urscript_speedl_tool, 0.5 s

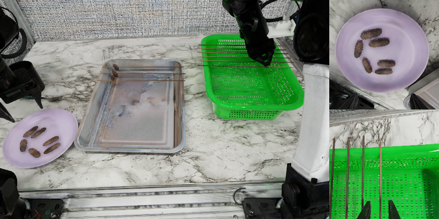R 295 369 522, 55 84 3, -8 9 -99, 19. L -352 371 331, 0 100 -1, 76 1 65, 62. Camera 500, -2 75 66, 100 2 0

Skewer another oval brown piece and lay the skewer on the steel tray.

speedl(in_tool([0.000, 0.000, 0.000, 0.00, 0.00, 0.00]), a=5) # right
rq_move(204) # right
speedl(in_tool([-0.031, 0.006, 0.103, 0.01, 0.00, 0.01]), a=5) # left
rq_move(106) # left
